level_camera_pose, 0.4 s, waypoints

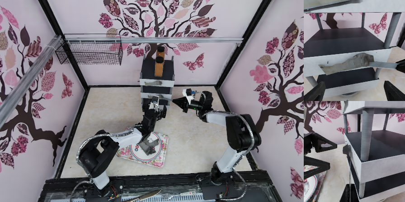R 157 668 539, -95 8 29, 30 3 95, 2. L 42 662 514, 24 14 96, 97 1 -25, 93. Camera 870, 2 78 63, 100 -2 0
R539667385405508529530503595002 L510665378524514596597501475093

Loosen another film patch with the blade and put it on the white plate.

R533666386403508525525503597000 L511666379523513596597501477093
